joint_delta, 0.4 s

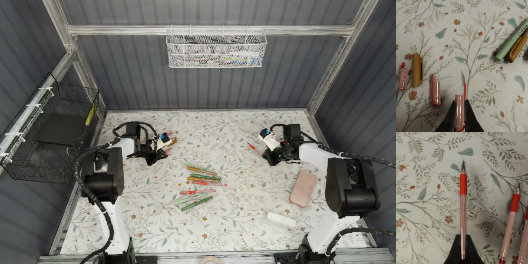R joints 0 103 62 -21 -19 -29, 413 -246 51, 45 34 -83, 56 -83 -3, 8. L joints 2 116 74 -26 41 61, 435 208 41, 29 -64 -71, -92 -39 -2, 12. Camera -134 61 877, 64 -1 -77, -2 -100 -1

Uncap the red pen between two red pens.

R474526422694578638492 L512523450613508418488
